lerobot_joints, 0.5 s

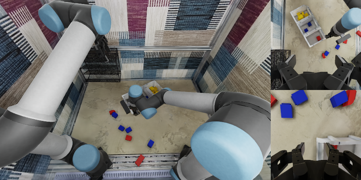R joints -200 -83 125 -140 -91 -86, 320 71 113, 12 7 -99, 86 49 14, 48. L joints -155 -96 75 -75 -105 67, 440 199 520, 0 -28 -96, -100 0 0, 85. Camera -106 57 884, 63 -1 -77, -2 -100 -1
{"right_j1.pos": -200.0, "right_j2.pos": -82.8, "right_j3.pos": 125.0, "right_j4.pos": -140.1, "right_j5.pos": -90.6, "right_j6.pos": -85.7, "right_grip.pos": 56, "left_j1.pos": -154.7, "left_j2.pos": -96.1, "left_j3.pos": 75.1, "left_j4.pos": -75.3, "left_j5.pos": -104.9, "left_j6.pos": 66.6, "left_grip.pos": 100}

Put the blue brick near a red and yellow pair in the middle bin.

{"right_j1.pos": -188.3, "right_j2.pos": -80.1, "right_j3.pos": 126.5, "right_j4.pos": -136.5, "right_j5.pos": -90.1, "right_j6.pos": -73.9, "right_grip.pos": 56, "left_j1.pos": -154.7, "left_j2.pos": -96.1, "left_j3.pos": 75.1, "left_j4.pos": -75.3, "left_j5.pos": -104.9, "left_j6.pos": 66.6, "left_grip.pos": 100}
